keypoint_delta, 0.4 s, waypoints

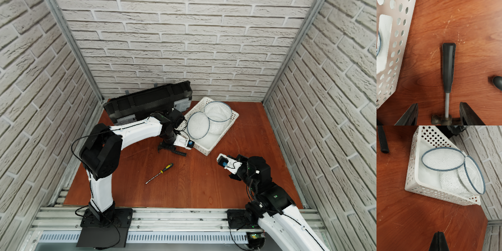R 205 655 335, -31 46 83, 45 -69 56, 0. L -51 737 444, 17 97 17, -28 22 -93, 49. Camera 816, 2 79 62, 100 -3 0

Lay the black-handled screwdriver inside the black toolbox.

R500500500 L504508508494496462498513473
